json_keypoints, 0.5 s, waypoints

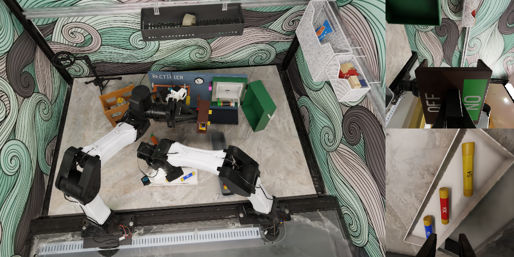R 183 45 67, 7 -4 -100, 90 44 5, 24. L 302 -51 295, -21 -98 -2, 4 -2 100, 13. Camera -103 -26 992, 46 -2 -89, -7 -100 -1
{"right": {"points": [174.6, 49.2, 186.9, 163.0, 35.2, 66.3, 202.9, 54.6, 68.3]}, "left": {"points": [327.6, 66.5, 296.5, 303.0, -51.2, 311.0, 301.7, -50.4, 278.2]}}

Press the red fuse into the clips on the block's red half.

{"right": {"points": [171.5, 52.6, 187.1, 154.8, 39.4, 66.9, 195.0, 59.5, 67.5]}, "left": {"points": [327.6, 66.5, 296.5, 302.8, -51.1, 304.6, 302.0, -50.6, 284.6]}}
